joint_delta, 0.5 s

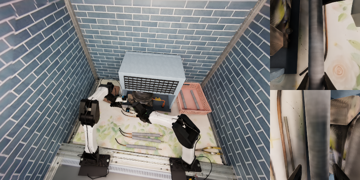R joints 49 111 72 -9 29 -52, 382 8 100, 74 11 -67, 68 -6 74, 51. L joints -6 123 98 -67 36 90, 394 168 99, -8 -58 -81, -99 10 3, 21. Camera -92 29 906, 64 3 -77, 4 -100 0

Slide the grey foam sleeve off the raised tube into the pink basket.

R500500500497497500462 L500501502501499500493
